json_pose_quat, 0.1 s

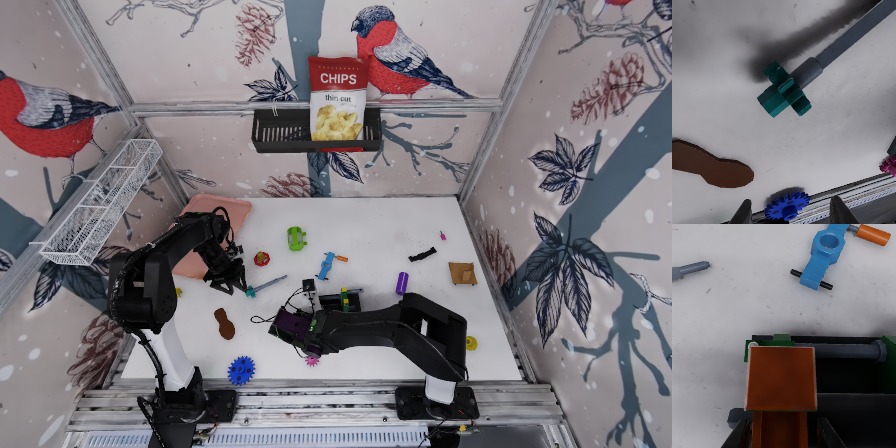R 223 11 76, 70 6 -71, 10 -99 1, 33. L 286 238 94, -29 -29 -91, 1 -95 30, 43. Camera -127 -58 881, 64 0 -77, -1 -100 -1
{"right": {"position": [0.223, 0.011, 0.076], "rotation": [0.013, -0.924, -0.050, -0.378], "gripper": 0.033}, "left": {"position": [0.286, 0.238, 0.094], "rotation": [0.150, 0.978, -0.015, -0.145], "gripper": 0.043}}

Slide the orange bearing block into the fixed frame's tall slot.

{"right": {"gripper": 0.034}, "left": {"position": [0.308, 0.284, 0.094], "rotation": [0.039, 0.982, 0.162, -0.087], "gripper": 0.046}}
